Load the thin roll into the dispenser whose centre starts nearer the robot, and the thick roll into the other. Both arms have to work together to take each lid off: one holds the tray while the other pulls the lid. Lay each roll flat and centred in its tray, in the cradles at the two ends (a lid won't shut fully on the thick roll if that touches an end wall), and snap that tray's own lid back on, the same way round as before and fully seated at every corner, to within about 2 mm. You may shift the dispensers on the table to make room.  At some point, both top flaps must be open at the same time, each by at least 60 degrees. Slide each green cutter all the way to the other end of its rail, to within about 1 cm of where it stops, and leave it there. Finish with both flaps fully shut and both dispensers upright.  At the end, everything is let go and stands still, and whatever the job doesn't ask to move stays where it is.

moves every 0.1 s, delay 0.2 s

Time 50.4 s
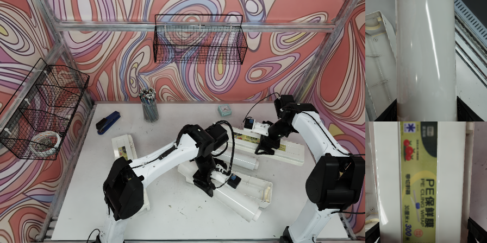C550 R579685373468594513533498594088 L535684326536588470439498421067

L537496535502480496490
L534496533503482496490
L528495528504485496490
L521500523505489496490
L515504519506492496490
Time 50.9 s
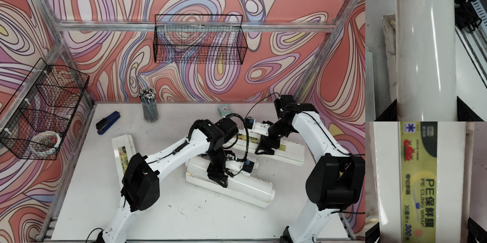C550 R579685373468594513533498594088 L546685335542587474458494410067

L512506518507494496490
L511508517507496496490
L510508515507497497490
L509507514507497497490
L508508514507498497490
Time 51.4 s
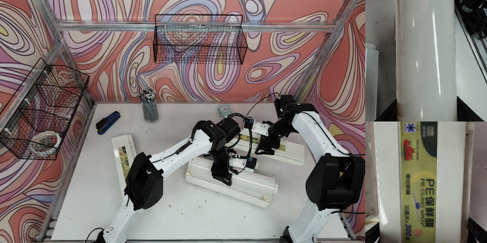C550 R579685373468594513533498594088 L549688338544587477464493407067

L507509514507498497490
L507508513507498497490
L508505513507498496490
L507502513507498496490
L507498513508498496490
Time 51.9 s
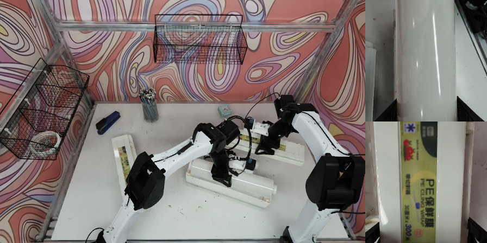C550 R579685373468594513533498594088 L550692338544587476465492407067

L508496513508499496490
L507495512508499496490
L507495513507498496490
L506495511507499496490
L505494508505499497490
